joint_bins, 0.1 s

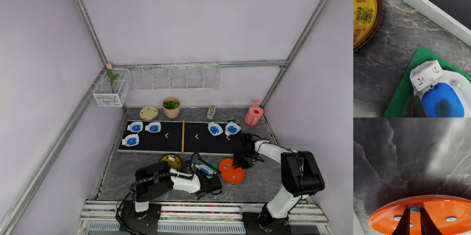R joints 10 103 58 -49 -17 79, 270 -210 19, -10 28 -96, -94 -33 1, 14. L joints -72 104 54 -29 -40 -101, 200 30 28, 63 7 -77, 44 -86 28, 2. Camera -100 89 894, 64 8 -76, 9 -100 -3

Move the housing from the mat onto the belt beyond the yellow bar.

128 122 135 115 128 129 30 128 128 128 130 127 127 0
